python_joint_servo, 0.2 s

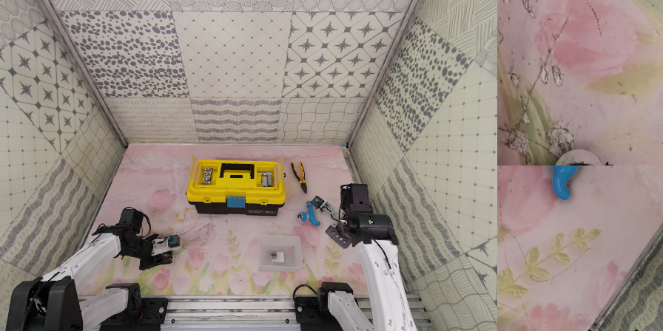R joints -2 50 58 -72 11 -50, 186 -344 196, 42 -20 -89, 60 -68 44, 54. L joints 1 64 27 -48 29 80, 154 225 36, 8 -50 -86, -98 -18 1, 31. Camera -140 -52 873, 65 -1 -76, 0 -100 0
right.servo_j([-0.041, 0.870, 1.010, -1.254, 0.190, -0.869])
right.gripper.move(0.054)
left.servo_j([0.024, 1.110, 0.473, -0.845, 0.500, 1.393])
left.gripper.move(0.031)

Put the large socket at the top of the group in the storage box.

left.servo_j([0.024, 1.093, 0.511, -0.900, 0.491, 1.391])
left.gripper.move(0.000)
